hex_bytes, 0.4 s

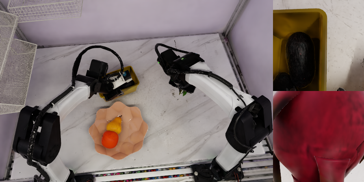R 207 708 401, 37 87 31, 84 -17 -52, 37. L -87 778 414, 49 82 31, 39 11 -92, 42. Camera 869, -1 89 46, 100 1 0

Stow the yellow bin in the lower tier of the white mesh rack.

800800800800800800B637CB80E8668008008008D2
